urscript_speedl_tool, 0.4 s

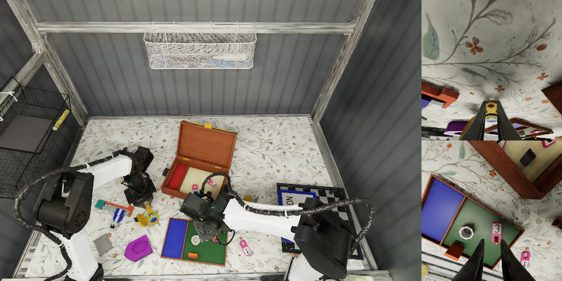R -6 822 294, -9 97 23, 91 -1 42, 29. L -246 864 398, 9 98 -15, 86 0 50, 19. Camera 882, 0 77 63, 100 0 0

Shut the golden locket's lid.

speedl(in_tool([0.055, -0.067, -0.084, -0.17, 0.30, -0.29]), a=5) # right
rq_move(182) # right
speedl(in_tool([-0.007, 0.000, -0.038, 0.00, 0.00, 0.00]), a=5) # left
rq_move(255) # left
